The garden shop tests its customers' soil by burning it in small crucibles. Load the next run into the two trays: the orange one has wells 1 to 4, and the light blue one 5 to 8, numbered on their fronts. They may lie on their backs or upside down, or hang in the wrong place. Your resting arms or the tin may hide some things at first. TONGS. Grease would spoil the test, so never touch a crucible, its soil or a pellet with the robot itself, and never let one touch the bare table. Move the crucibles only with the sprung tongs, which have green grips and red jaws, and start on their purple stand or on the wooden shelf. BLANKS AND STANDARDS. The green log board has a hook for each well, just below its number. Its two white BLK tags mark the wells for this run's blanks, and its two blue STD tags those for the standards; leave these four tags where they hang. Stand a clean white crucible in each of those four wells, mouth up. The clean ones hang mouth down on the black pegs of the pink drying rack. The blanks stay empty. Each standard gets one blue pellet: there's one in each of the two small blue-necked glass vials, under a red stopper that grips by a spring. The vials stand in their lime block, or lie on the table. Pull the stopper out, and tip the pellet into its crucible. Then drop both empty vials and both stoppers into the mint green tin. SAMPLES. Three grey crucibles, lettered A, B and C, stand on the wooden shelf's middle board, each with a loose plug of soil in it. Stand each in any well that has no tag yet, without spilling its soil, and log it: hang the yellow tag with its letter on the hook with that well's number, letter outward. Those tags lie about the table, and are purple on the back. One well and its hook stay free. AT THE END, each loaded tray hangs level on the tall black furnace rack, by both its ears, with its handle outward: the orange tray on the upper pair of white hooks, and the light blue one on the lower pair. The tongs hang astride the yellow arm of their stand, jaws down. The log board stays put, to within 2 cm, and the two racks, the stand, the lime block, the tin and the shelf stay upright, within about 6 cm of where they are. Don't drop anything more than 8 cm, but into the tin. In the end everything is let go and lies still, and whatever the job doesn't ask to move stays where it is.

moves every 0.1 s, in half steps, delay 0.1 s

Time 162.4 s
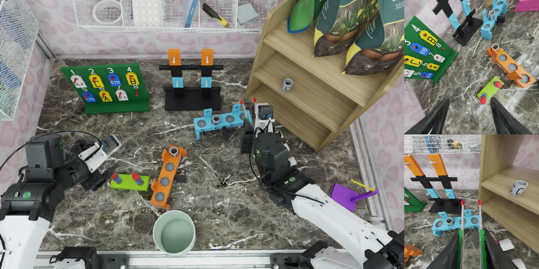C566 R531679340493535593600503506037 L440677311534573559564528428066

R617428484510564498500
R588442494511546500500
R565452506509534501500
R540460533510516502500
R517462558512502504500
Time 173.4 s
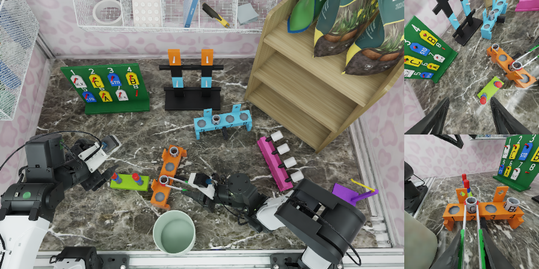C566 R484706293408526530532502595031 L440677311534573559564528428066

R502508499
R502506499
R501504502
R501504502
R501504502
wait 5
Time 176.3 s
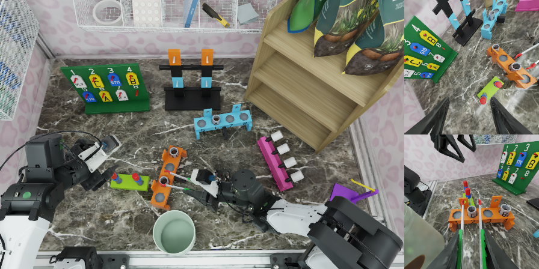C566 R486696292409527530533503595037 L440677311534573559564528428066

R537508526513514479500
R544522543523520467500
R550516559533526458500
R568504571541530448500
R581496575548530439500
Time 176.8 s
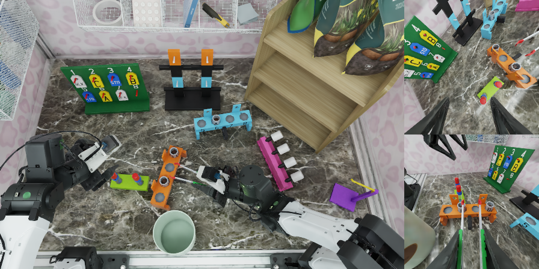C566 R493695298416534541540489591037 L440677311534573559564528428066

R600498569549530430500
R613502559546528423500
R626502548539526417500
R633498538535524412500
R640494524531520407500
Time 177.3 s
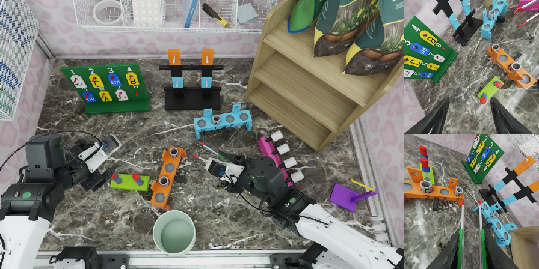C566 R510691311439544566542448574037 L440677311534573559564528428066

R646492513528518404500
R654490497520516401500
R659488486514514399500
R662482472510514398500
R662478461506512398500
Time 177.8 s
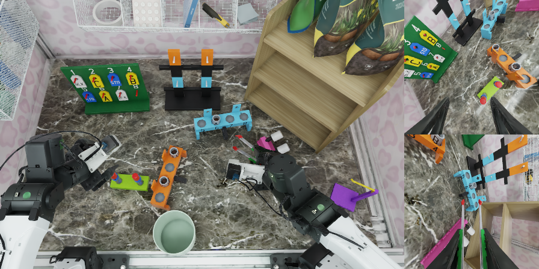C566 R534686314469553579519422559037 L440677311534573559564528428066

R652478454500510405500
R642476452496510411500
R625482453493510421500
R610488452492508428500
R604516453488508429500
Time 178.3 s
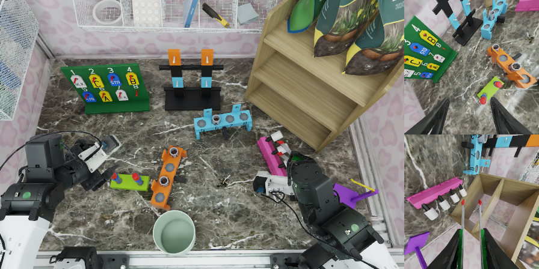C566 R561678307501555583482418554037 L440677311534573559564528428066

R601538452486508430500
R596560454485508433500
R592576456483508433500
R573568468487510447500
R555554482493510457500
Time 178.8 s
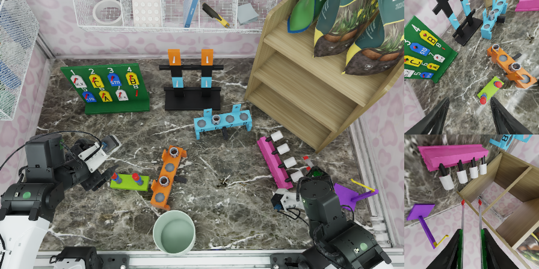C566 R580684298524554581456432558037 L440677311534573559564528428066

R529544497497506471500
R512540508501504480500
R503534512502504488500
R497532514501504491500
R496532510499500492500
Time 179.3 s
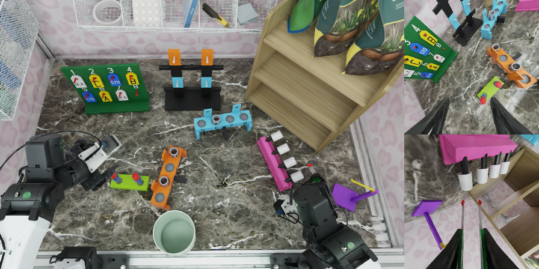C566 R584693297532553579450439561037 L440677311534573559564528428066

R496532506497498493500
R501522502498500494500
R500512500498500494500
R502510499497500493500
R502510499497500493500
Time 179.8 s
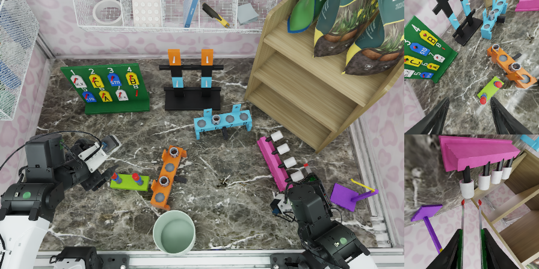C566 R583696298532553579449440561037 L440677311534573559564528428066

R504510498497502493500
R506510498497502493500
R507508497498502494500
R507504497
R506502498
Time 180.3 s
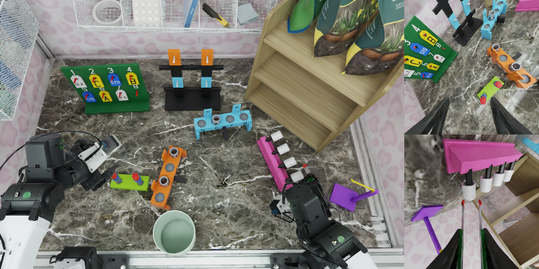C566 R583697298533553578447442562037 L440677311534573559564528428066

R504498498
hold
hold
hold
hold
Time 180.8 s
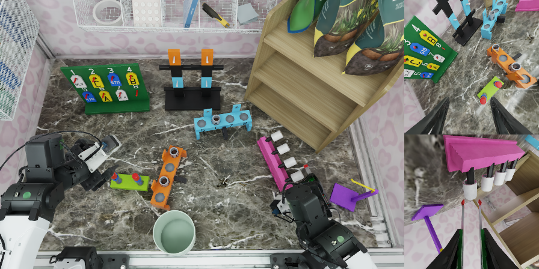C566 R583697298534553578447442562037 L440677311534573559564528428066

R499502498499502498500
R498504496
R494510492498502496500
R493516488497500493500
R495518487495502493500
R499518487496504495500
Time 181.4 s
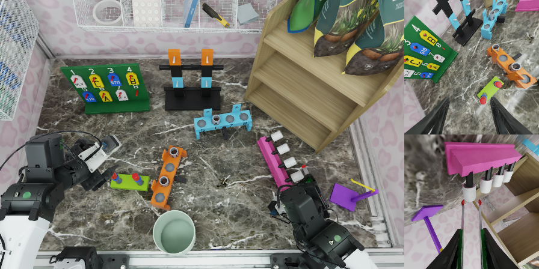C566 R581698297533552579446443561037 L440677311534573559564528428066

R497514486497506497500
R489512485499506498500
R481512484
R476506488503506501500
R475504493503504503500
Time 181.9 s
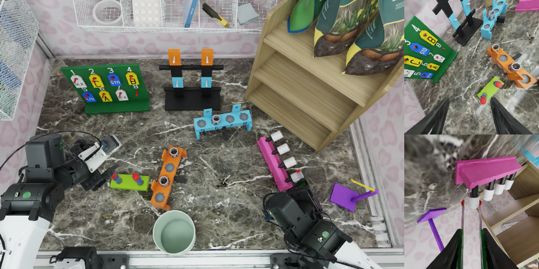C566 R578701295534553577444445562037 L440677311534573559564528428066

R473504498504500505500
R485500500504502505500
R492494501
R497492503
R499490503
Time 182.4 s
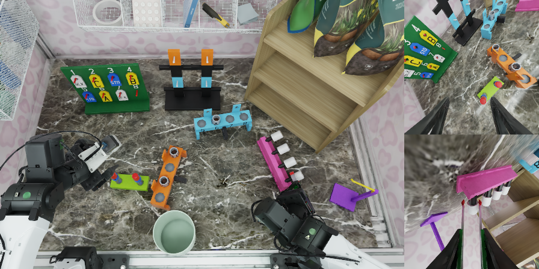C566 R574703294533553578445444562037 L440677311534573559564528428066

R497492503
R497492503
R497492503
R499492503
R500496500
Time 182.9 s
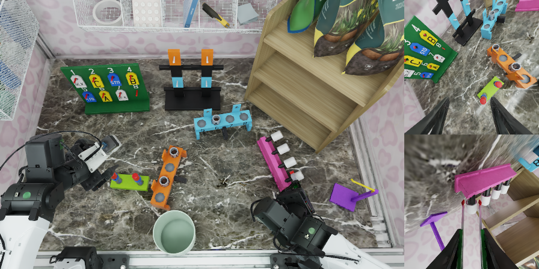C566 R574703294534553578446443562037 L440677311534573559564528428066

hold
hold
hold
R500500500500498500464
R500500500500498500464
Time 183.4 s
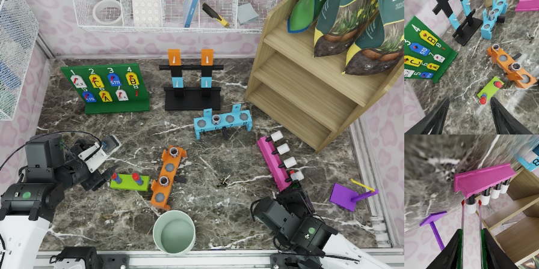C566 R574702294534553578445443562033 L440677311534573559564528428066

R500500500500498500471
R500502500499500498471
R500502500499500498471
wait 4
R503496501497498499490
R507492501496496495490
R505492507495492498490
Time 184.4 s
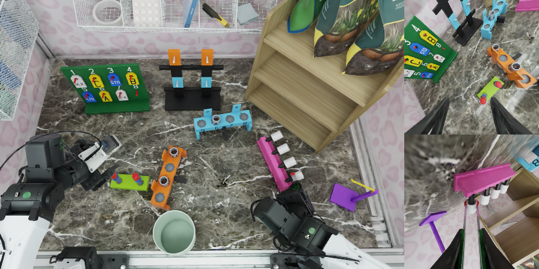C566 R574702294534553578445444562031 L440677311534573559564528428066

R500492511494488502490
R509490518495488504490
R520490522497488503490
R527490519496492502490
R523494514496494502490
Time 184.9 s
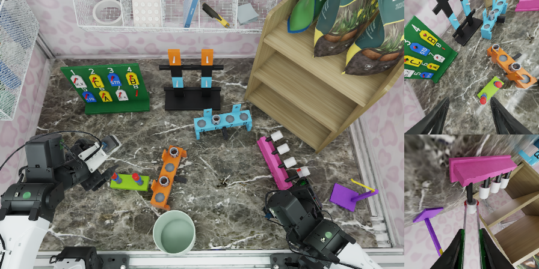C566 R579698297533552579444443560031 L440677311534573559564528428066

R512488504491494499490
R509478496488494498490
R495448498492496506490
R488424503496498510490
R463428515503496527490
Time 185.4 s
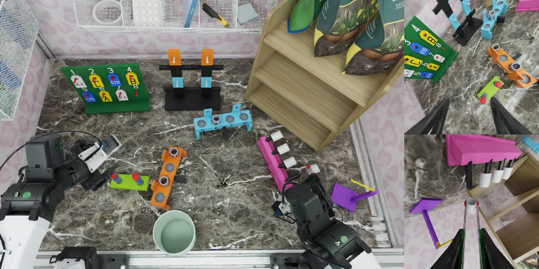C566 R583691297534553578444445562031 L440677311534573559564528428066

R443448524506494541490
R409476537509490563490
R381486551514486581490
R356500555513484594490
R339506556510484602490
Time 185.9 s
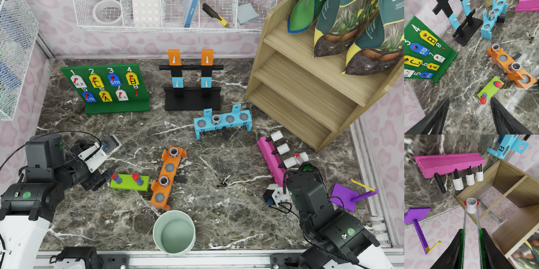C566 R571684303518556581457430558031 L440677311534573559564528428066

R330508544503482607490
R328512534497482607490
R329508521490480608490
R329502510485478606490
R331490500480476603490
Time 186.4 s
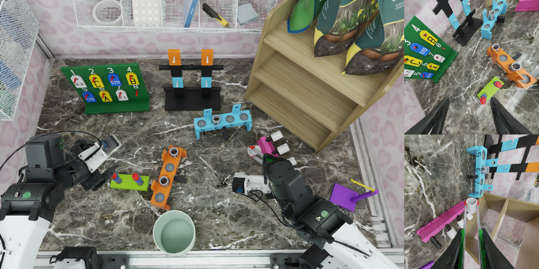C566 R545690309484559579489419558031 L440677311534573559564528428066

R334484491477474602490
R339480476471472598490
R343476465466470596490
R351470453461466590490
R360468445458464587490
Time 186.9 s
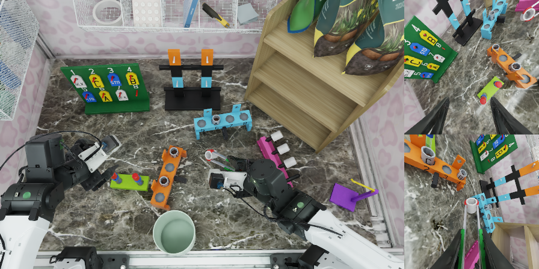C566 R514692307444552565523435572031 L440677311534573559564528428066

R373468433455462579490
R383468427453460574490
R400468425453460565490
R415468425456462557490
R432472429463464548490
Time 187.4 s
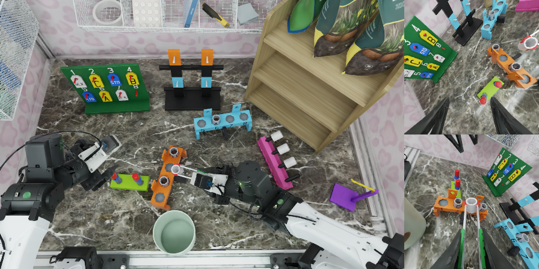C566 R493691296418541540529468590031 L440677311534573559564528428066

R445476434467466540490
R459480448474472530490
R469482457479478524490
R478486462484482519490
R481488465485482517490
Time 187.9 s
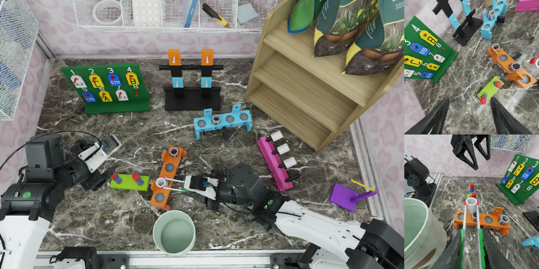C566 R485690288409533524521489597031 L440677311534573559564528428066

R484494467490482517490
R487494469492482518490
R489500472496484517490
R489502474498486516490
R492506480500488515490
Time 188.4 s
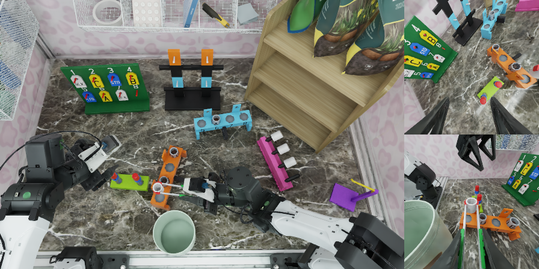C566 R483691285407530519518495598031 L440677311534573559564528428066

R492510482502488514490
R495520483501490513490
R495528483501490513490
R497532488499492507490
R495530493496494502490
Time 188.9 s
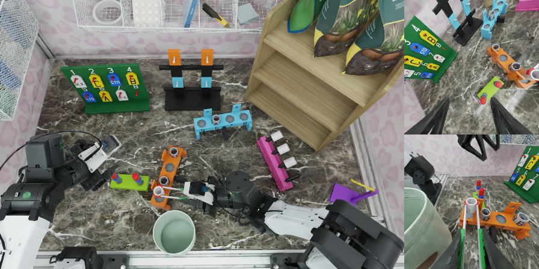C566 R483700285406530518517496598031 L440677311534573559564528428066

R495508493498494505490
R495494493499494507490
R495486493501494508490
R495484493501494508490
R495484493501494508490
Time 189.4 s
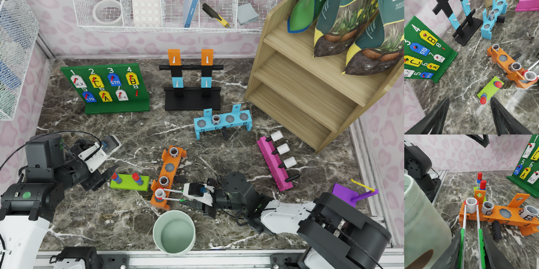C566 R483704284407533517517497598031 L440677311534573559564528428066

R495484493501494508490
R495486493501494508490
R497490493500496506490
R498494494
R500500496
R502506495
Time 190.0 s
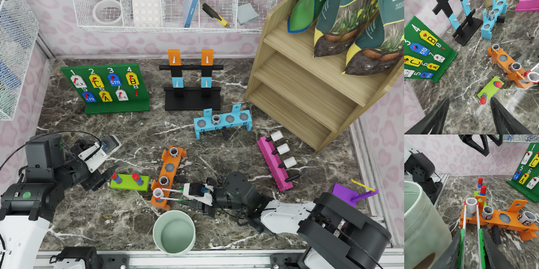C566 R482701284406529516516496599031 L440677311534573559564528428066

R503508497
R503508497
R502506499
R502504499
hold
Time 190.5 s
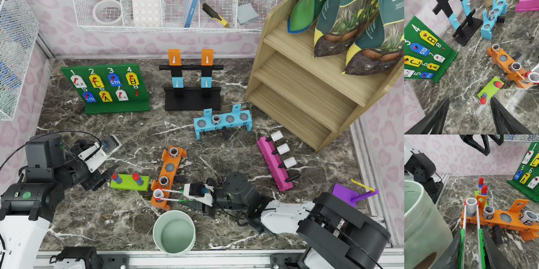C566 R482702284406529516515497599031 L440677311534573559564528428066

hold
R499506498
R499506498
R498510496
R498508496501500502490
R497508499
R496506502
R497506503
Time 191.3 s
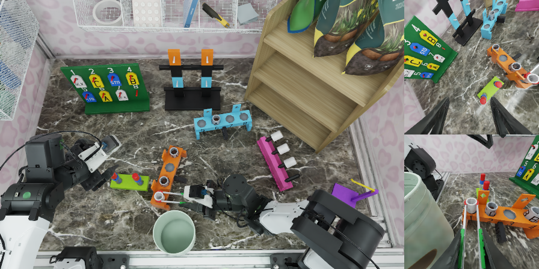C566 R483705283406531515515498599031 L440677311534573559564528428066

R496508502
R498510501
R500510500
hold
hold
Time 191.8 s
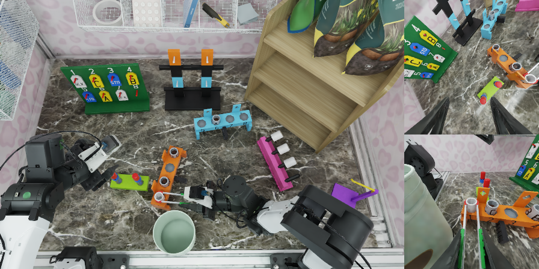C566 R482707283406529515515498599031 L440677311534573559564528428066

hold
hold
R498498501500500500514
R498498501500500500505
hold
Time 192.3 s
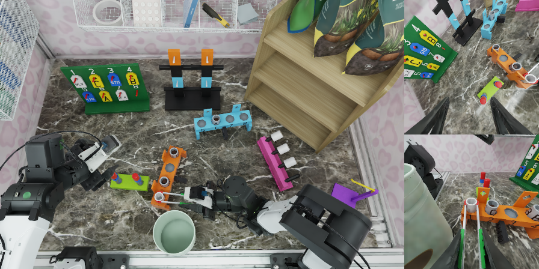C566 R482707283405529515515498599035 L440677311534573559564528428066

R498498501500500500495
hold
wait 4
R502498499497500497500
R506498498494500492500
R504480498495500493500
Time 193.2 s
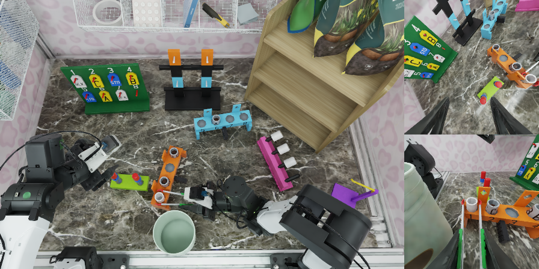C566 R482707283406530515515498599037 L440677311534573559564528428066

R499456503
R511444500
R524446496499498498500
R535456496500500496500
R537466500501502493500
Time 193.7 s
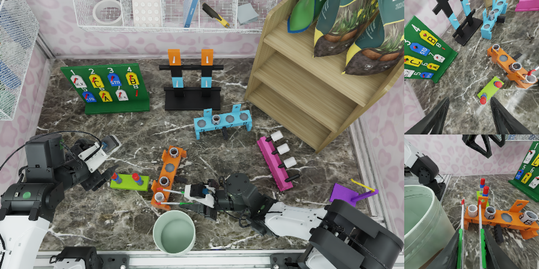C566 R484698282406530514515499599037 L440677311534573559564528428066

R535488522509510485500
R532502541517518478500
R540516561525526466500
R549516573533530458500
R569512578540532449500
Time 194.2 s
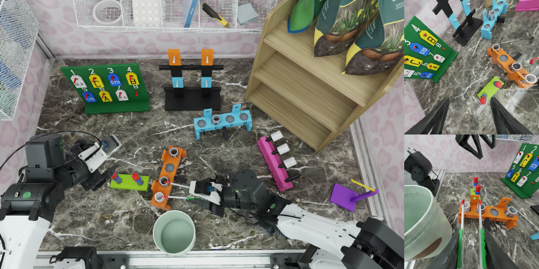C566 R489696286411538524522490597037 L440677311534573559564528428066

R585512580542532439500
R600510574543530432500
R612506566541528427500
R626502554539526421500
R636496546535522416500
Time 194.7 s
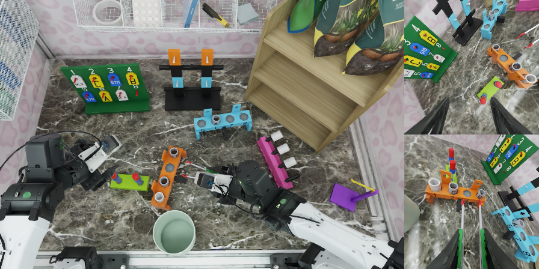C566 R503697300433555550529458586037 L440677311534573559564528428066

R646488533531518413500
R654484523527516409500
R663478506524514406500
R667472496519512404500
R671462485514508403500
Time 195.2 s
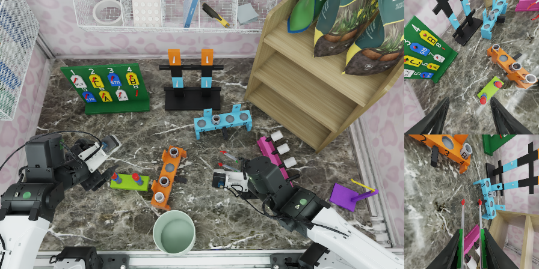C566 R527693306468567567511432573037 L440677311534573559564528428066

R673454478512508402500
R662450472508506408500
R649448467503504414500
R630456474502504421500
R614460483503502428500
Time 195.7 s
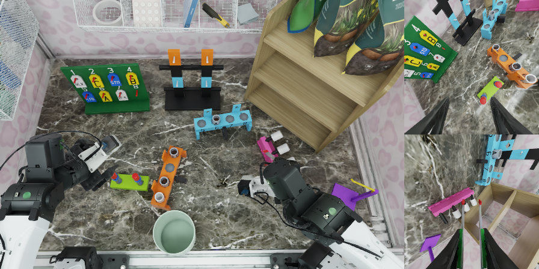C566 R555683303503568574479429567037 L440677311534573559564528428066

R600488506501502430500
R591508525500504431500
R582528531497506436500
R573542530493506440500
R556542526494504453500
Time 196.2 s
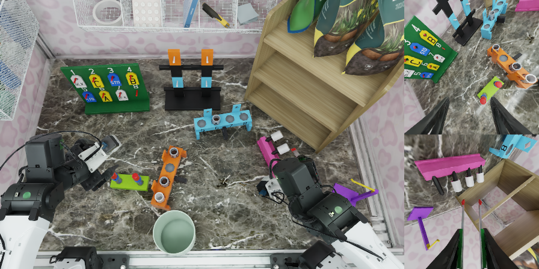C566 R570682305526562574458438567037 L440677311534573559564528428066

R544538523495504463500
R527532519499504477500
R517532515499504483500
R509530507498502490500
R507526501497502493500
